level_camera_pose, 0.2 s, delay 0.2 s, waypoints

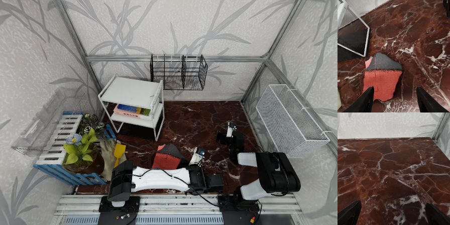R 374 816 509, 8 44 89, 100 0 -8, 91. L 99 709 274, -1 64 77, 92 32 -25, 64. Camera 896, 0 77 64, 100 0 0
R593704377508544589600500492091 L525677319499564577592532475064

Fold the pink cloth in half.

L525677319498564577592532476064
